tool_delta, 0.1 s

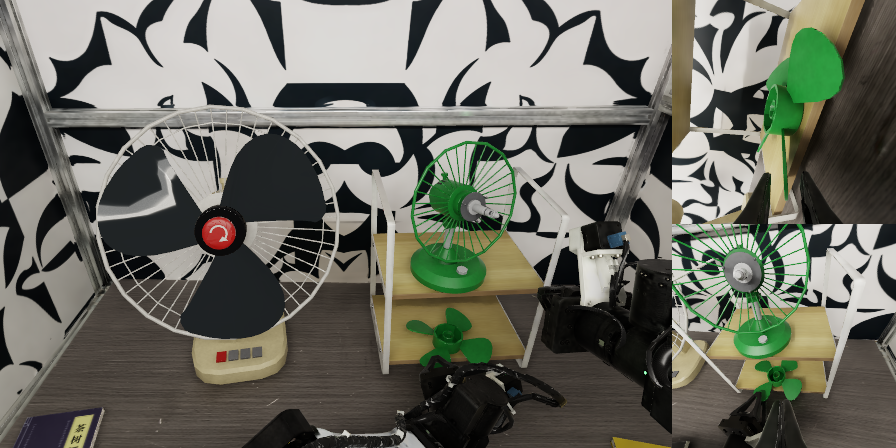R 277 381 444, -17 32 93, 99 8 15, 0. L 181 617 528, 7 23 97, 28 93 -24, 22. Camera 671, 0 52 85, 100 0 0

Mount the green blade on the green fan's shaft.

R500500500 L499501506500500501499
